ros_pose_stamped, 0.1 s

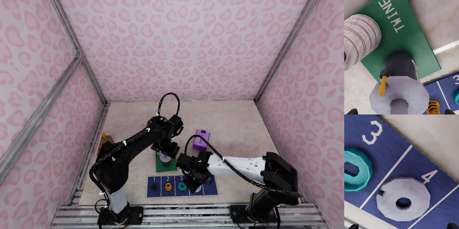R 129 -51 61, 1 0 -100, 64 -77 1, 77. L 255 96 128, -1 0 -100, -43 -90 0, 79. Camera -115 61 884, 64 0 -77, -1 -100 -1
right_pose: {position: {x: 0.1293, y: -0.0513, z: 0.0610}, orientation: {x: 0.940, y: 0.341, z: 0.004, w: 0.002}}
right_gripper: {position: 0.0773}
left_pose: {position: {x: 0.2553, y: 0.0958, z: 0.1279}, orientation: {x: 0.975, y: -0.223, z: -0.003, w: 0.000}}
left_gripper: {position: 0.0793}

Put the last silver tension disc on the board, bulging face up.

right_pose: {position: {x: 0.1273, y: -0.0549, z: 0.0649}, orientation: {x: 0.939, y: 0.345, z: 0.003, w: 0.004}}
right_gripper: {position: 0.0782}
left_pose: {position: {x: 0.2545, y: 0.0973, z: 0.1174}, orientation: {x: 0.975, y: -0.222, z: 0.003, w: 0.005}}
left_gripper: {position: 0.0801}
